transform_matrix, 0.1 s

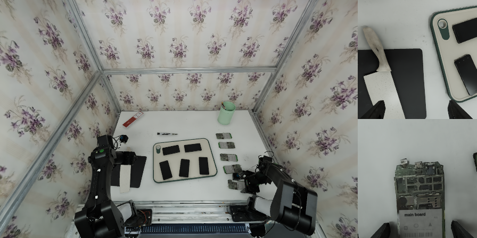R 138 -302 15, 6 37 -93, 99 -16 0, 67. L 262 328 157, 44 -24 -87, -17 -97 18, 70. Camera -123 60 899, 67 -2 -75, -4 -100 -1
right matrix: 0.152 0.987 0.058 0.138 0.916 -0.162 0.368 -0.302 0.372 -0.003 -0.928 0.015; gripper: 0.067
left matrix: 0.884 -0.167 0.438 0.262 -0.064 -0.969 -0.239 0.328 0.464 0.183 -0.867 0.157; gripper: 0.070

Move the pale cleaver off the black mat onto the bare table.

left matrix: 0.914 -0.198 0.355 0.248 -0.150 -0.976 -0.158 0.347 0.377 0.092 -0.922 0.157
